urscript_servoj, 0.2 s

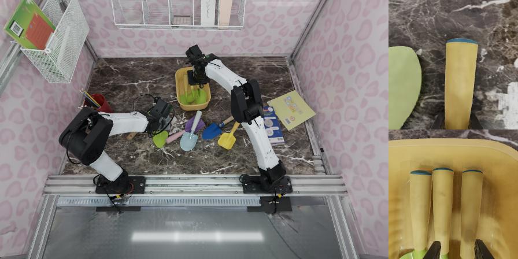R joints 31 142 129 -51 5 22, 510 -14 60, 40 15 -90, 15 -98 -9, 34. L joints -36 91 40 -13 -19 -34, 297 156 14, 51 2 -86, 4 -100 0, 20. Camera -185 -8 877, 46 0 -89, 0 -100 -1
servoj([0.5395, 2.4807, 2.2482, -0.8926, 0.0886, 0.3899]) # right
rq_move(163) # right
servoj([-0.6292, 1.5854, 0.6989, -0.2311, -0.3369, -0.5897]) # left
rq_move(200) # left

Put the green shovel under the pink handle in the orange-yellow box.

servoj([0.5552, 2.2921, 2.1008, -0.8495, 0.1298, 0.4429]) # right
rq_move(162) # right
servoj([-0.6236, 1.5857, 0.6996, -0.2414, -0.3365, -0.5834]) # left
rq_move(255) # left
